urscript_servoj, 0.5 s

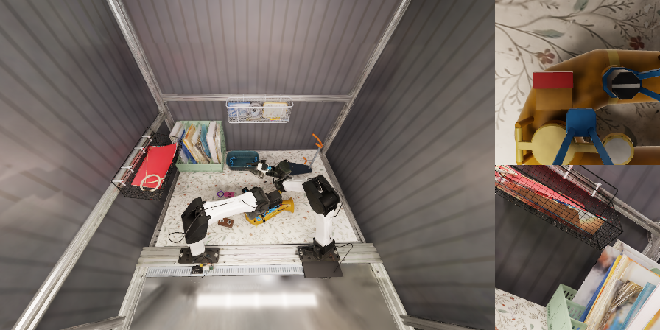R joints 27 116 65 71 -56 -15, 380 49 264, 11 97 19, 84 -20 51, 22. L joints -66 102 85 -71 -20 -96, 186 23 138, 30 11 -95, 51 -86 6, 31. Camera -125 54 897, 63 0 -77, -1 -100 -1
servoj([0.4746, 2.0303, 1.1345, 1.2375, -0.9765, -0.2689]) # right
rq_move(190) # right
servoj([-1.1434, 1.7726, 1.4790, -1.2436, -0.3482, -1.6774]) # left
rq_move(165) # left

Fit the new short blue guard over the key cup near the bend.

rq_move(193) # right
servoj([-1.1521, 1.7940, 1.4613, -1.2872, -0.3817, -1.7006]) # left
rq_move(255) # left
